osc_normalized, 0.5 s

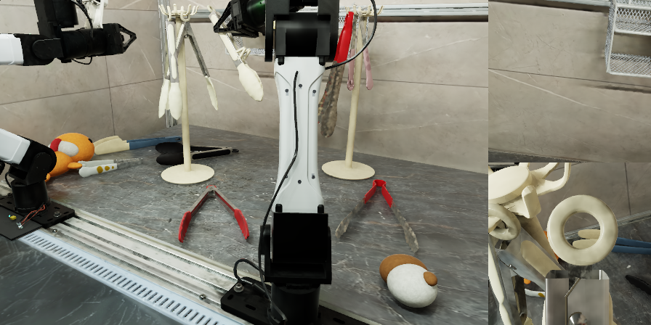R 356 51 366, 0 94 -34, 97 -8 -24, 25. L 301 306 345, 100 7 6, 7 -99 9, 35. Camera -374 -458 372, 80 49 -34, 53 -85 0

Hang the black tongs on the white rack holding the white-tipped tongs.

[0.004, 0.007, -0.007, 0.001, 0.001, 0.003, 1.00, 0.515, 0.013, -0.340, 0.120, 0.782, -0.371, -0.16]
